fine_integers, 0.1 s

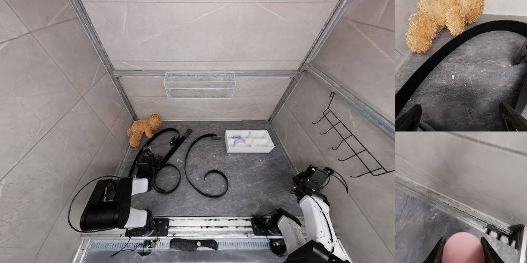R 177 -509 127, 35 -71 -61, -90 -44 -1, 43. L 352 356 63, 83 23 -51, 24 -97 -5, 94. Camera -50 66 798, 65 -1 -76, -1 -100 0
17701,-50855,12678,20971,-13081,10319,4290,35205,35621,6263,-25801,-2833,-14596,9442

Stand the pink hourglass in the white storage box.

19929,-48782,13735,21825,-12274,10295,3260,35206,35628,6272,-25794,-2833,-14598,9440
